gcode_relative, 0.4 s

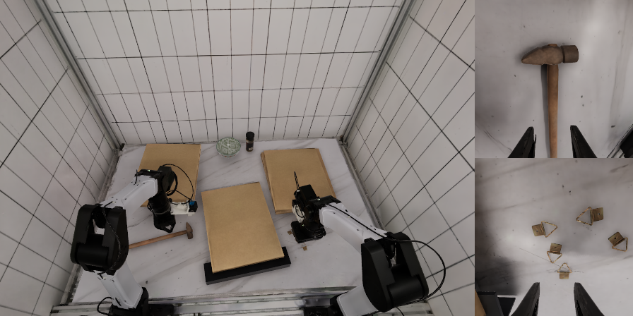R 249 -226 55, 5 4 -100, 22 -98 -2, 37. L 276 257 75, -14 -5 -99, -94 -29 15, 34. Camera -113 1 919, 65 1 -76, 2 -100 0

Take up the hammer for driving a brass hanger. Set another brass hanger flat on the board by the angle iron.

T1 G91 G1 X-0.9 Y-0.1 Z0.1 A-0.3 B0.3 C0.0 S38.2
T2 G91 G1 X0.0 Y0.0 Z0.0 A0.0 B0.0 C0.0 S34.0
